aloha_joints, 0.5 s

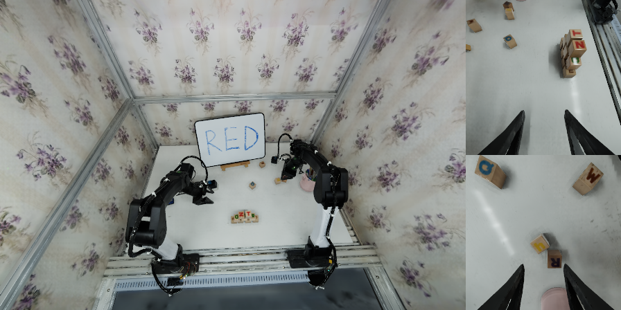R joints -1 119 96 -62 -15 -65, 414 -259 83, 11 26 -96, 92 -40 -1, 52. L joints -9 92 60 -52 45 79, 268 147 117, -1 -70 -71, -100 0 1, 52. Camera -141 53 910, 66 -2 -76, -4 -100 0
[-0.152, 1.597, 1.043, -0.904, 0.778, 1.384, 0.56, -0.023, 2.078, 1.672, -1.082, -0.255, -1.143, 0.56]

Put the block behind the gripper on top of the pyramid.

[-0.152, 1.597, 1.043, -0.904, 0.778, 1.384, 0.56, -0.058, 2.136, 1.716, -1.085, -0.229, -1.155, 0.57]
